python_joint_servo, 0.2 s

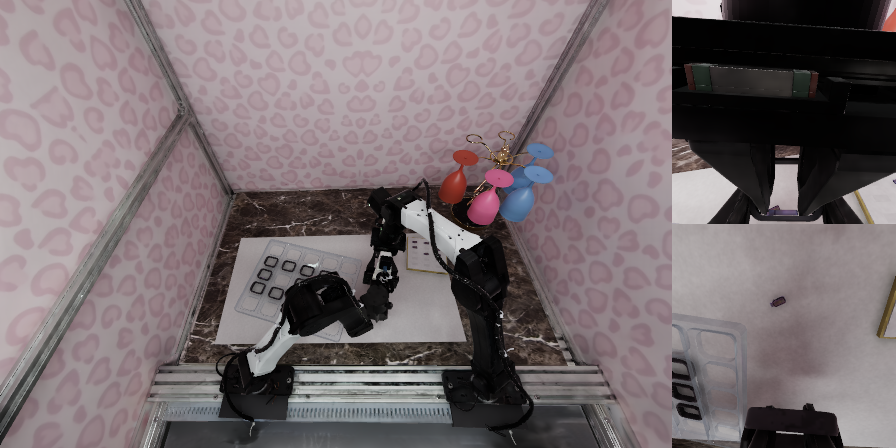R joints 33 122 110 -73 -7 40, 352 -54 110, -1 13 -99, -12 -98 -13, 20. L joints -62 130 53 82 -55 8, 343 -54 111, 99 -13 2, -13 -99 -6, 47. Camera -117 36 887, 60 6 -79, 4 -100 -5
right.servo_j([0.570, 2.134, 1.915, -1.279, -0.114, 0.699])
right.gripper.move(0.020)
left.servo_j([-1.087, 2.277, 0.930, 1.434, -0.953, 0.139])
left.gripper.move(0.047)

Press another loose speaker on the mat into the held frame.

right.servo_j([0.581, 2.095, 1.899, -1.291, -0.109, 0.709])
right.gripper.move(0.021)
left.servo_j([-1.087, 2.293, 0.925, 1.384, -0.953, 0.135])
left.gripper.move(0.004)
